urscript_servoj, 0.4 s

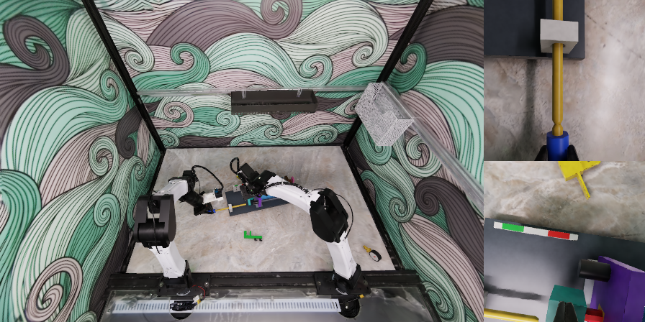R joints 46 123 100 -44 10 23, 373 42 89, 40 16 -90, 37 -93 0, 0. L joints 1 105 63 -52 29 76, 297 224 44, -4 -49 -87, -96 -22 17, 16. Camera -114 61 905, 64 1 -77, -1 -100 -2
servoj([0.8088, 2.1424, 1.7486, -0.7647, 0.1746, 0.4041]) # right
rq_move(255) # right
servoj([0.0155, 1.8239, 1.1025, -0.9085, 0.5034, 1.3321]) # left
rq_move(213) # left

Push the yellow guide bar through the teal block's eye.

servoj([-0.0016, 1.8262, 1.1029, -0.8985, 0.5113, 1.3192]) # left
rq_move(255) # left
